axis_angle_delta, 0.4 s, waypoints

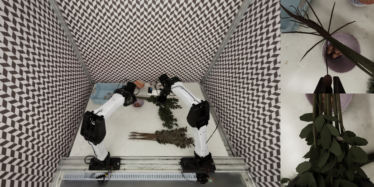R 412 -66 143, 6 35 -93, 98 -21 -1, 78. L 402 143 149, 45 -6 -89, 33 -91 23, 12. Camera -115 55 888, 63 2 -78, 0 -100 -2

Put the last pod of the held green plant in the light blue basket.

right position: 0.1 0.0 0.0; rotation: 0.27 0.64 0.72 0.6; gripper: 7.4
left position: -2.2 -0.6 0.2; rotation: 0.39 0.03 0.92 0.5; gripper: 0.8
